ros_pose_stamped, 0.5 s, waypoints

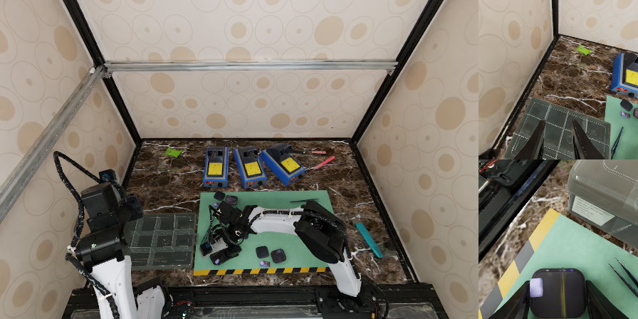R 151 132 18, -33 52 -79, 85 53 0, 56. L 228 385 290, 75 26 -61, 33 -94 0, 27. Camera -118 64 898, 63 -2 -77, -2 -100 1
right_pose: {position: {x: 0.1506, y: 0.1319, z: 0.0184}, orientation: {x: -0.458, y: -0.828, z: -0.155, w: 0.284}}
right_gripper: {position: 0.0557}
left_pose: {position: {x: 0.2281, y: 0.3852, z: 0.2903}, orientation: {x: -0.885, y: -0.151, z: -0.434, w: 0.073}}
left_gripper: {position: 0.0274}

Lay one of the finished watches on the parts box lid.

right_pose: {position: {x: 0.1641, y: 0.1318, z: 0.0465}, orientation: {x: -0.486, y: -0.814, z: -0.157, w: 0.277}}
right_gripper: {position: 0.0149}
left_pose: {position: {x: 0.2283, y: 0.3853, z: 0.2904}, orientation: {x: -0.885, y: -0.151, z: -0.435, w: 0.073}}
left_gripper: {position: 0.0262}
